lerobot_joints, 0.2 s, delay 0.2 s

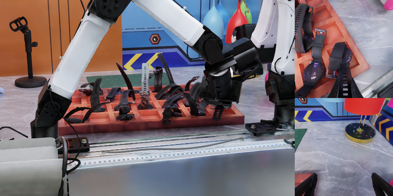R joints 4 89 19 46 11 3, 374 -317 82, 91 -15 -40, -14 -99 4, 96. L joints -92 120 82 -27 -37 -52, 90 -166 61, 61 -34 -72, -51 -86 -2, 20. Camera -1071 299 471, 93 -21 -30, -22 -98 0
{"right_j1.pos": 3.6, "right_j2.pos": 89.0, "right_j3.pos": 19.2, "right_j4.pos": 45.9, "right_j5.pos": 11.0, "right_j6.pos": 2.7, "right_grip.pos": 100, "left_j1.pos": -92.2, "left_j2.pos": 119.9, "left_j3.pos": 82.4, "left_j4.pos": -27.3, "left_j5.pos": -37.4, "left_j6.pos": -52.2, "left_grip.pos": 20}

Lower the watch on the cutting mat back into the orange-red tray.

{"right_j1.pos": 3.6, "right_j2.pos": 89.0, "right_j3.pos": 19.2, "right_j4.pos": 45.9, "right_j5.pos": 10.9, "right_j6.pos": 2.7, "right_grip.pos": 100, "left_j1.pos": -92.4, "left_j2.pos": 120.5, "left_j3.pos": 80.5, "left_j4.pos": -25.1, "left_j5.pos": -36.5, "left_j6.pos": -51.0, "left_grip.pos": 15}
